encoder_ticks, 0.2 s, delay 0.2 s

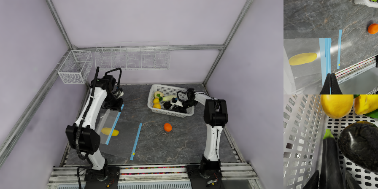R joints -2 131 95 -56 -42 -83, 426 -204 29, 1 67 -74, 99 -13 -10, 45. L joints -10 99 105 -92 16 4, 303 205 238, 2 -29 -96, -26 -93 27, 3. Camera -116 78 886, 64 -2 -77, -2 -100 0
2026,3536,3131,1414,1575,1108,45,1938,3170,3245,1006,2232,2093,3

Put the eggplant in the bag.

2035,3539,3128,1427,1574,1119,31,1938,3170,3245,1006,2232,2093,0
